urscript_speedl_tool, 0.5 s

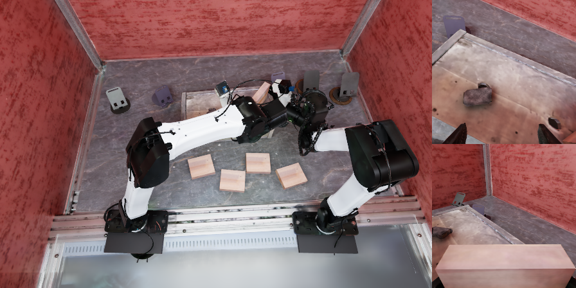R 141 663 513, -80 7 59, 59 0 81, 86. L 25 646 448, -32 59 75, 87 -14 48, 65. Camera 845, -1 89 46, 100 1 0

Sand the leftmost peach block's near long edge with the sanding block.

speedl(in_tool([0.000, 0.000, 0.000, 0.00, 0.00, 0.00]), a=5) # right
rq_move(133) # right
speedl(in_tool([-0.012, 0.000, 0.024, 0.02, 0.02, 0.02]), a=5) # left
rq_move(85) # left
